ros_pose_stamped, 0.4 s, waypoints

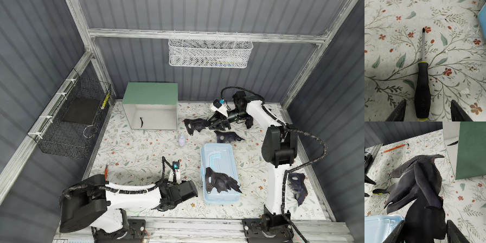R 432 -96 170, -7 88 -47, 97 -5 -24, 46. L 179 78 55, 63 -9 -77, -12 -99 2, 50. Camera -114 58 877, 62 -1 -78, -1 -100 1
right_pose: {position: {x: 0.4321, y: -0.0958, z: 0.1701}, orientation: {x: -0.664, y: -0.543, z: -0.295, w: 0.421}}
right_gripper: {position: 0.0460}
left_pose: {position: {x: 0.1791, y: 0.0785, z: 0.0549}, orientation: {x: 0.939, y: -0.055, z: 0.339, w: 0.028}}
left_gripper: {position: 0.0500}

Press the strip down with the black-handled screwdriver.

right_pose: {position: {x: 0.4321, y: -0.0958, z: 0.1700}, orientation: {x: -0.664, y: -0.543, z: -0.295, w: 0.421}}
right_gripper: {position: 0.0352}
left_pose: {position: {x: 0.1795, y: 0.0824, z: 0.0568}, orientation: {x: 0.938, y: -0.054, z: 0.341, w: 0.021}}
left_gripper: {position: 0.0501}
